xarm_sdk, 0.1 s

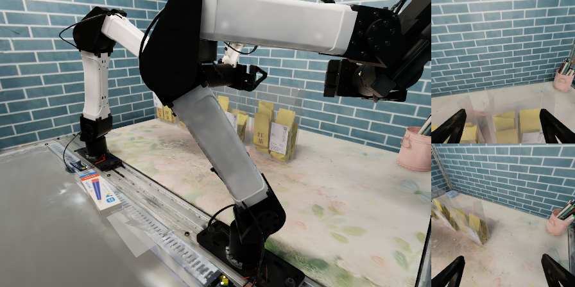R 288 -349 288, 83 48 -27, 49 -87 -1, 90. L 331 -61 283, 99 -14 -2, -14 -99 -7, 88. Camera -292 -502 377, 67 63 -39, 68 -73 0
right.set_servo_cartesian([288.2, -348.7, 287.7, -176.9, -74.2, 26.6])
right.set_gripper_position(831)
left.set_servo_cartesian([331.4, -61.1, 282.7, -107.9, -86.0, -80.1])
left.set_gripper_position(811)

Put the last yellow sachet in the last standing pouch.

right.set_servo_cartesian([288.1, -348.7, 287.6, -176.7, -74.2, 26.5])
right.set_gripper_position(830)
left.set_servo_cartesian([312.0, -29.8, 283.4, -106.1, -87.9, -86.6])
left.set_gripper_position(815)
